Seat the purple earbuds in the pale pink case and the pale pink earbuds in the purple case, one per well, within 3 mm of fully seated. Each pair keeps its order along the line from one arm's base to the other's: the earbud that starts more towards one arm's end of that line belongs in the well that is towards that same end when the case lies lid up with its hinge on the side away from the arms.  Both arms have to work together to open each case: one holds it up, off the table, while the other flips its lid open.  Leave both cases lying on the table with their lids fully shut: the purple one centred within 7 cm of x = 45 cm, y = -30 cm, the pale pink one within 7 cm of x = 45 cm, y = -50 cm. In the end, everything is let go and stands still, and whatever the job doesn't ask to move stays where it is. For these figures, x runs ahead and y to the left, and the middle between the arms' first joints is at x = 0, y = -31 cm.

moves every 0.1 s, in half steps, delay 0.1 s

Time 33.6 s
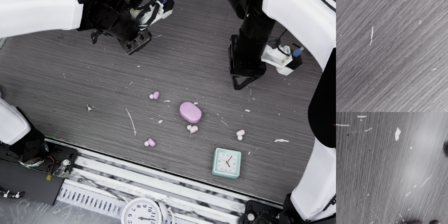C566 R532653337497598481502481402034 L476651371521590538547525415033

R386504434506456498500 L374488469467536541500
R386504434506458498500 L385490466468534539500
R389504435504460499500 L416492463471530530500
R389508437502460499500 L437496463475524522500
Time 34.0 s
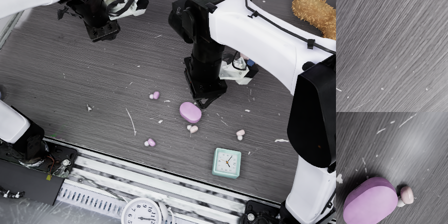C566 R510654324502598482529482406034 L458649372507596527531524408033

R386512440501460498500 L460500466481518514500
R385518443501460498500 L476502470483512507500
R400516445499466496500 L488500474487508504500
R414512451499470496500 L491500478490504501500
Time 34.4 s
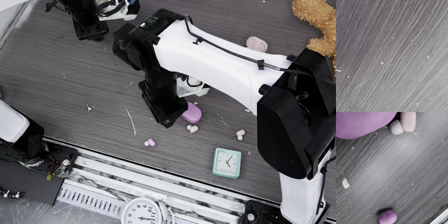C566 R489657314505599484552483416034 L454649370503597523524521405033

R443506465498478494500 L494500479490502501500
R467504472498484494500 L494500479489500499500
R492502481498492492500 L494500481492500500500
R505500490498496492500 L498500486
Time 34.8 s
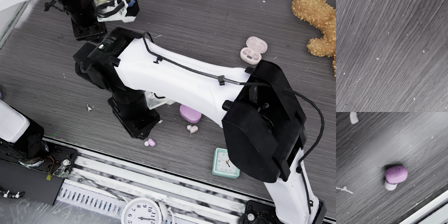C566 R479658309507599485560484422034 L453649369502598520523519405033

R511498495498498492500 L500498492
R511500497498498494500 L501498496
R511500497498498494500
R511502497498498494500
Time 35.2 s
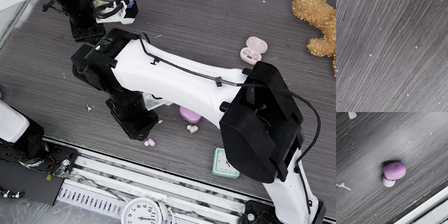C566 R479658309507598484560483422034 L453649368502598518523517404033

R510502497
R508502498
R504502501
hold
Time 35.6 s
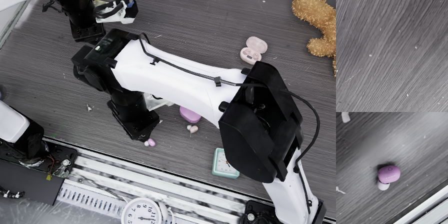C566 R480658308509598484560481422034 L453649368502598518523517404033

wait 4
R505514503498500499500
R510528505495500497500
R517550509491498497500
R522562510488498495500
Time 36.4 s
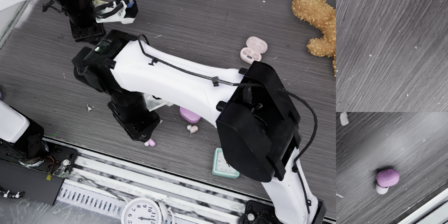C566 R481660308511598482561479424034 L453649368502598518523517404033

R520564511487498498500
R512556507489498499500
R506546500492498502500
R505538494493500504500
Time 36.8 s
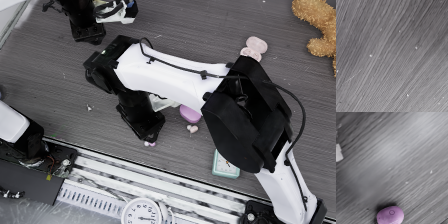C566 R485669310516596478562473426034 L453649368503598519523518404033

R505534494493500504500
R503530497494502502500
R502524499
R503526497
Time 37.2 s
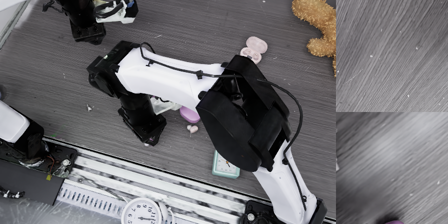C566 R485672310516596477562472427034 L453648368503598519523518404033

R505526494
R506528492
R505524494
R501518496
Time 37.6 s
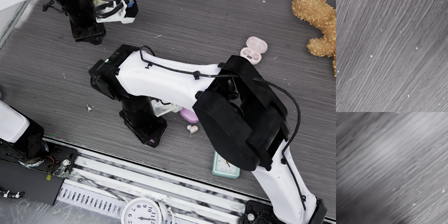C566 R486674309516596476562471427034 L453648368503598519523518404033

R499514498
R501512496
R503512495
R503512495497502503495
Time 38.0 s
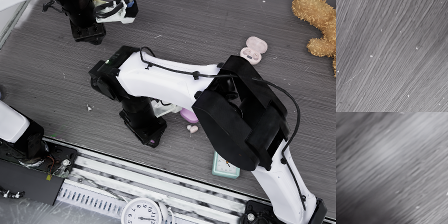C566 R485675309516596477562472427034 L453648368503598519523518404033

R503510497496502501495
R503506497496502501494
R505506494498502499494
R505506494498500499494
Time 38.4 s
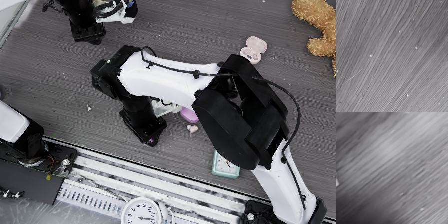C566 R485675310513596476562473426025 L453649368503598519523518404033

R506504492497500497494
R508504491497500497494
R510504491497500497494
R510504491497500497494
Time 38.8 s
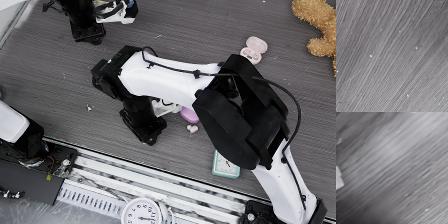C566 R485675310513596476562473426019 L453649368503598519523518404033

R508504491497500497495
R507502494499500496495
R507502496499500496507
R507502496
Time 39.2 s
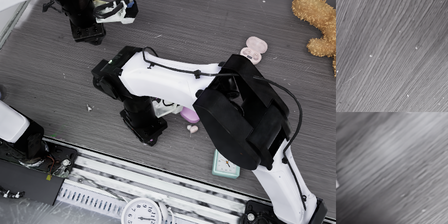C566 R485675310513596476562473426019 L453649368503598519523518404033

R507502496
R507502496
R507504496
R507502496
R507502496
R508504498
R508502498
R507502496
R507502496
R507502496
R508504498
R510482497496498499500
R510462497494496502500
R526442505487484519500
R539422518483474534500
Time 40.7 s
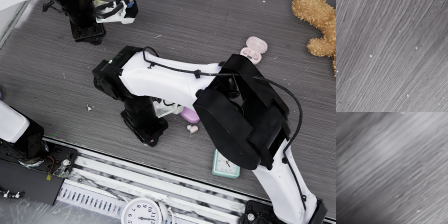C566 R486675308514595472564470429019 L453649368503598519523518404033

R557408537485464555500
R561396549492458569500
R563406548501452579500
R558420547508448583500
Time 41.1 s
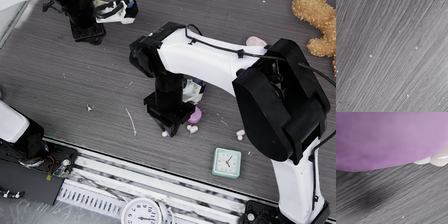C566 R501665314494593463577480440019 L453649368503598519523518404033

R555438550519446584500 L513504488500508500500
R551448558530446587500 L526508475500514500500
R550456562542446585500 L545514455500524500500
R551458566553448584500 L564518441501534498500
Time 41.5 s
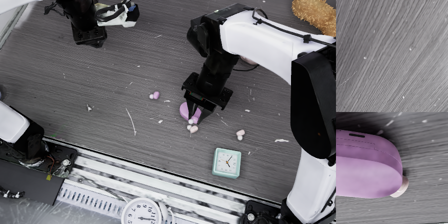C566 R516661320469587461588511455019 L456650364503598517518517403033

R550460569564450581500 L577522429501540498500
R550460570572452579500 L584524425501544498500
R550458570580456572500 L588524425503544497500
R551458572587458568500 L588524425503544497500
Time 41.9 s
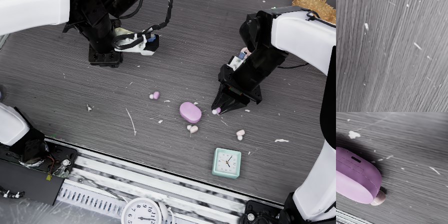C566 R529661326446579471584549475019 L468654351507598516492516402033

R552456574593460560500 L578524435501538498500
R552456576598464554500 L569524444502532499500
R554458576602466547500 L549524462500522500500
R555462571603470542500 L538522472500516500500
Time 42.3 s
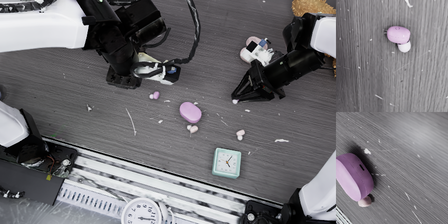C566 R541660333429570490570571506019 L480657340512598515472518406033

R557466571605474535500 L521516487500508500500
R559472570605476529500 L511512495
R559478570605478523500 L506512498
R561480569608482518500 L504512499
